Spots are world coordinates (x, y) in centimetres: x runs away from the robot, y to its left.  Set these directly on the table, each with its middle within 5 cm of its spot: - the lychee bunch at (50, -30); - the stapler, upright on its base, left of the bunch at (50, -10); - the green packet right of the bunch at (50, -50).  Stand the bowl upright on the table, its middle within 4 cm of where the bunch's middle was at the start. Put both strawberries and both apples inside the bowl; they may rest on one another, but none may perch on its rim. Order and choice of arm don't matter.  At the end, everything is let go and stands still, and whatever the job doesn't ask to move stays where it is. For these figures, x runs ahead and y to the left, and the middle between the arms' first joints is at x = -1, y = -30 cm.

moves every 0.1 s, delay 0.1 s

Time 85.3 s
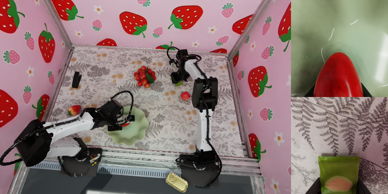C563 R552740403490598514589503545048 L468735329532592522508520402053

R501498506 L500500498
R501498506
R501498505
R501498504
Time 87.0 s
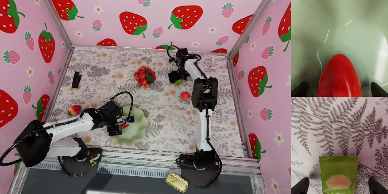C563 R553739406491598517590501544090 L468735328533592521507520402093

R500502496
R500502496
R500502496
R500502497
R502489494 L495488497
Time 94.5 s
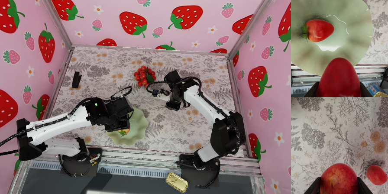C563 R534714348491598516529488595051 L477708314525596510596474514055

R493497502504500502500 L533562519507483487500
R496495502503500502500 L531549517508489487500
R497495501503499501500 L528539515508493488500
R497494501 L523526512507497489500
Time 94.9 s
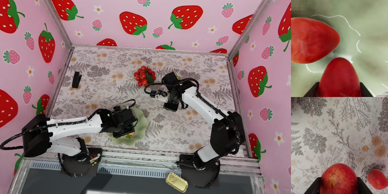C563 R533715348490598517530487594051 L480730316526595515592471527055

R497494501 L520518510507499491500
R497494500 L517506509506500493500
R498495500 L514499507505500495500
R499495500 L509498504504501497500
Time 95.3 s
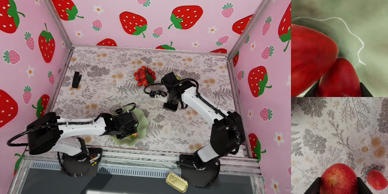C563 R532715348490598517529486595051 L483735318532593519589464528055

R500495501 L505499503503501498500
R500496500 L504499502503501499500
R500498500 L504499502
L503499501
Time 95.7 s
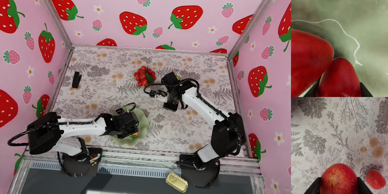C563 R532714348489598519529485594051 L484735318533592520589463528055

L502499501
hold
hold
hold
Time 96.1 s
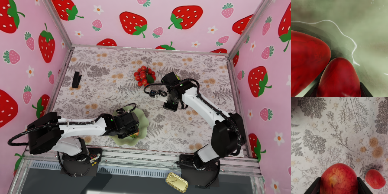C563 R532714348489598519529485594051 L484735318533592521589462527055

R500500500500500500490 L500500500500501500525
L500500500500501500525
L500499500500501500516
hold
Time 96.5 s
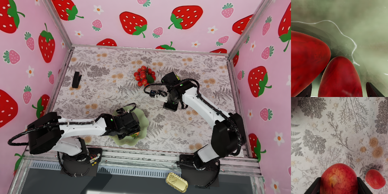C563 R532714348489598519529485594051 L485735318533592521589462526078

hold
hold
L496487497
L491475494
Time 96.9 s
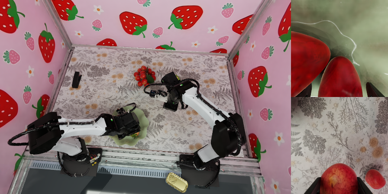C563 R532714348489598519529485594051 L484735318533592521589462526078

L485450495500500501500
L482429497501501502500
L474422510501503505500
L459429520501505511500
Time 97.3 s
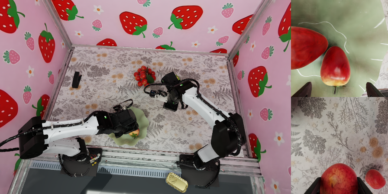C563 R532714349489598519529485594051 L483716319536590523588459523078

R494493493499497500490 L439459533500506515500
R487485486499493500490 L429481537499509517500
R474473473499487499490 L425500539498512515500
R464461464500482499490 L431504540499515512500
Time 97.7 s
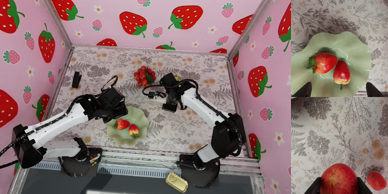C563 R528712345489598517523485596051 L462707335522594525592471526078

R454455460500479499490 L439504544501517509500
R452457458499478498490 L444505548502518508500
R447461470498478496490 L446504552503518507500
R444467483498478494490 L446502556505517506500
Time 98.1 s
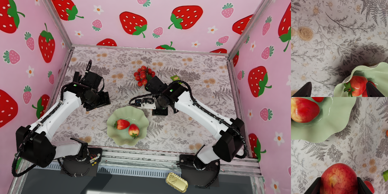C563 R509695333481597518497481598051 L439711350513597521596483521078

R443495497497475492490 L446501560507517505500
R446520503498471491490 L445500562509516505500
R463551503498470491490 L444501563509515505500
R472568503499470493490 L444501564509514506500
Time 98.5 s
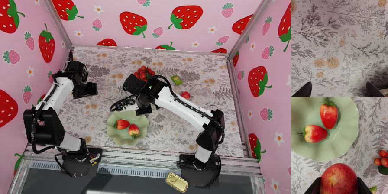C563 R492695333482597514474482595051 L422714365509597521599488512078

R479573503500474497490 L443503565510513506500
R479574505500477499490 L442504565510513506500
R480565505501484502490 L444508560509512506500
R483556505501489503490 L448511557509511506500
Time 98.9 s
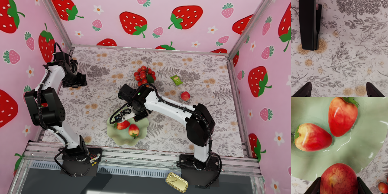C563 R488717333487599508452486587051 L403719384504597524600495503078

R487542503500494504490 L463511543508509504500
R488533503500496503490 L474510532507507503500
R491522502499497502490 L487501520506505501500
R495517500 L493495516506503500500
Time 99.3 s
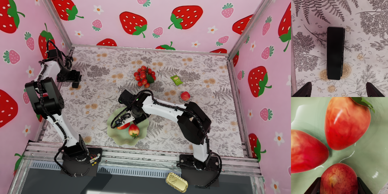C563 R485729334483598509448483583051 L390726395502596527600500494078

R497513499 L496491513506501500500
R499512498498498499490 L497491511505500499500
R500512497497498498490 L497492510505500499500
R501512497497498498490 L498492509504500499500
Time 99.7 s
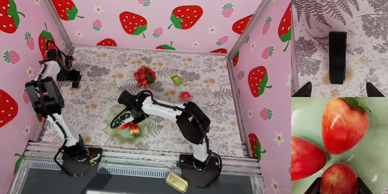C563 R484729335482598510447482583051 L390726396501596529600501493078

R501510497497499498490 L498493508504500499500
R501506498 L498495505
R501503499 L499499502
R502502499
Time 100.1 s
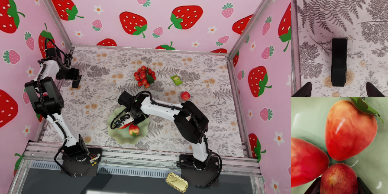C563 R484731334483598508446484583051 L389724398502595532600500493078

R502501499
hold
hold
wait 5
R501501500500500499540
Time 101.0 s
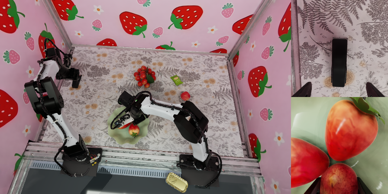C563 R484732334483598508446484583051 L389724398502595532600500493078

R501501500500500500540
R500500500500500500531
R498497501501500501506
R498497501
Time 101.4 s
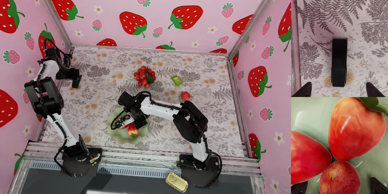C563 R485733333484599506446486583094 L389724398502595532600500493078

R498497502
R498497502
R498497502
R501483501
R504470499
R509443501501502501500
R512418503502505502500
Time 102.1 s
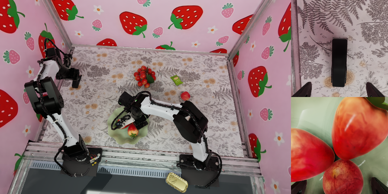C563 R487730332487599505446489583094 L389724398502595532600500493078

R526410513503509501500
R546418518502514498500
R570454525500516494500
R583483529498517493500
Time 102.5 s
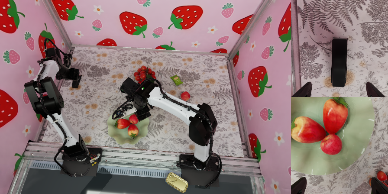C563 R494705340484598511456483588094 L389724398502595532600500493078

R587505531498515493500
R584515532499512494500
R578517533501510496500
R573515536503508497500
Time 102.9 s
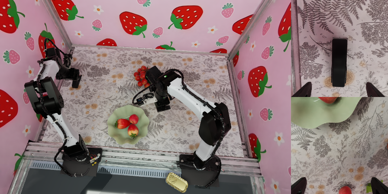C563 R520709349492599508472491595094 L389724398502595532600500493078

R571514539505508498500
R571514541505507498500
R568515539504506498500
R564518537503506497500
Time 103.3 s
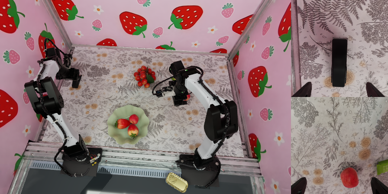C563 R548715362496599510488489599094 L389724398502595532600500493078

R548519528501503497500
R534514523501501497500
R518505516502499498500
R507498512503498499500
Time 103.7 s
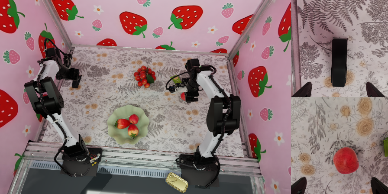C563 R562721368498600509493491599094 L389724398502595532600500493078

R502496508503498499500
R501496507
R501496506
R501496506
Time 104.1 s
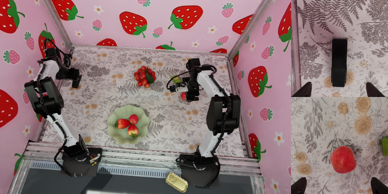C563 R562721369498599510492490599094 L389724398502595532600500493078

R501497505
R501498503
hold
hold
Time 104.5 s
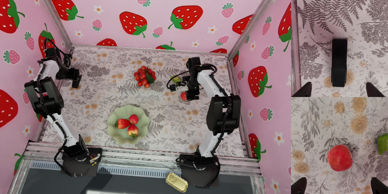C563 R562720370499599512491488599094 L389724398502595532600500493078

hold
R500511502499501500495 L500513503500501499495
R501520503499501500495 L500526506500502499495
R501530504499501500492 L500536509499502499492
R501535503499501500492 L502541509499502499492
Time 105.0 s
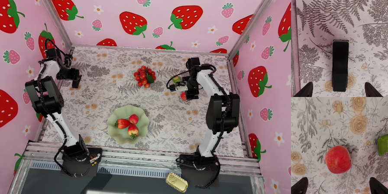C563 R562723372499599512491488599088 L389729400502595532600500492073

R501536501499501500492 L502535511500502499492
R501533502500501500492 L502528511502501500492
R501528502501501500492 L501515509502501500492
R501524502501501500492 L502507505502501500492
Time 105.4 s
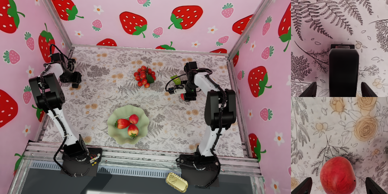C563 R562733373499599511491489599076 L388740402503595531600500492061

R502517500500501500492 L502502503501501499492
R501511498500501500492 L503501501501501499492
R502507496499501500492 L503501500500501499492
R502506494498501500492 L503502500500501499492
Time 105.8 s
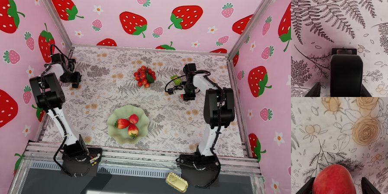C563 R562736374499599513491487599064 L388740403502595532600500492050

R502506493498501500492 L503502499500501499492
R502506493498501500492 L503501499500500499492
R502505493498501500492 L503502499500500499492
R501503494498501500492 L502501499500500500492
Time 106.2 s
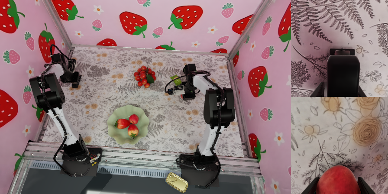C563 R562736374499599513491487599055 L389740403503595532600499491039

R501491494498500500492 L501500499500500500492
R501478494498500500492 L500500500500500500492
R489459488499496500495 L502485500500500500492
R477441482500493500495 L504471501500499500495
